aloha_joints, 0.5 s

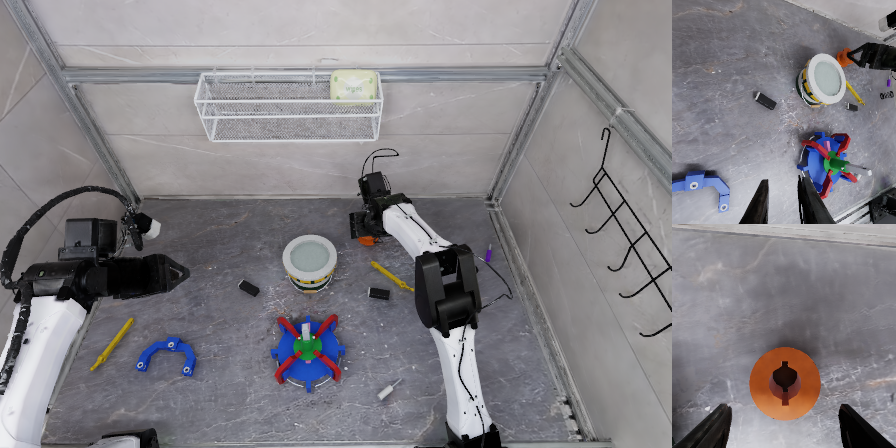R joints 17 135 115 -40 6 10, 559 -160 73, 50 4 -87, 8 -100 0, 76. L joints 4 68 71 -58 27 -7, 298 251 250, 53 -42 -73, -9 -89 45, 19. Camera -120 -51 885, 65 -1 -76, -2 -100 0
[0.068, 1.193, 1.240, -1.010, 0.472, -0.125, 0.21, 0.295, 2.348, 2.010, -0.700, 0.101, 0.168, 0.85]

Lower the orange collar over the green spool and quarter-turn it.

[0.066, 1.193, 1.240, -1.010, 0.472, -0.129, 0.20, 0.282, 2.425, 2.048, -0.655, 0.065, 0.099, 0.86]
